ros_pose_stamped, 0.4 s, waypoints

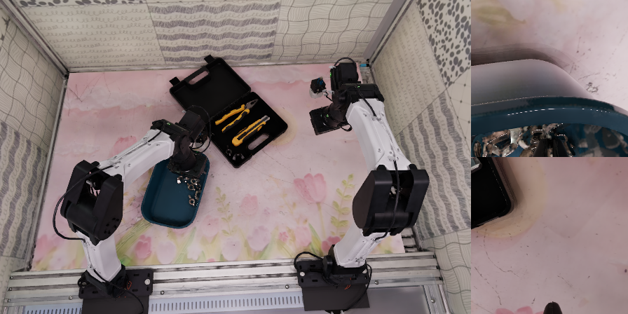R 403 -300 138, 24 7 -97, 25 -97 -1, 0. L 299 82 39, -11 -16 -98, -38 -90 19, 6. Camera -8 -29 924, 38 -2 -92, -5 -100 0
right_pose: {position: {x: 0.4034, y: -0.3001, z: 0.1382}, orientation: {x: -0.984, y: -0.127, z: -0.125, w: 0.021}}
right_gripper: {position: 0.0000}
left_pose: {position: {x: 0.2991, y: 0.0823, z: 0.0389}, orientation: {x: 0.975, y: -0.198, z: -0.038, w: 0.092}}
left_gripper: {position: 0.0061}

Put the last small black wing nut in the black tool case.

right_pose: {position: {x: 0.4034, y: -0.3001, z: 0.1381}, orientation: {x: -0.984, y: -0.127, z: -0.124, w: 0.021}}
left_pose: {position: {x: 0.2765, y: 0.1214, z: 0.0632}, orientation: {x: 0.921, y: -0.377, z: -0.040, w: 0.092}}
left_gripper: {position: 0.0023}
